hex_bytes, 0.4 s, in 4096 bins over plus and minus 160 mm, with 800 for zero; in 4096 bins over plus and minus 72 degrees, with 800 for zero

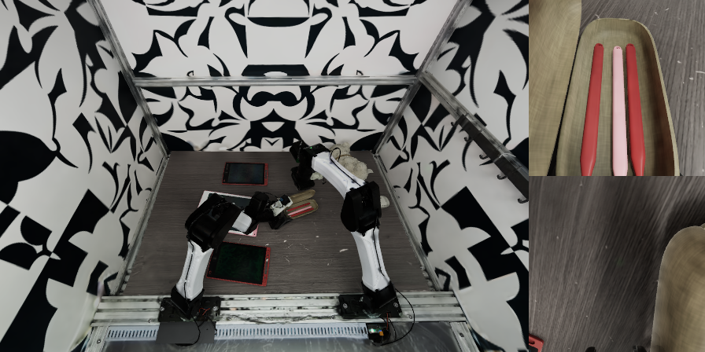R 162 794 574, -6 99 15, 35 16 -93, 23. L 112 874 478, 83 47 31, 36 -3 -93, 54. Camera 887, 1 78 62, 100 -1 0

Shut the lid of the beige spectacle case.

80FA437DB7F37FF800BED7FF8098037FB800806D83
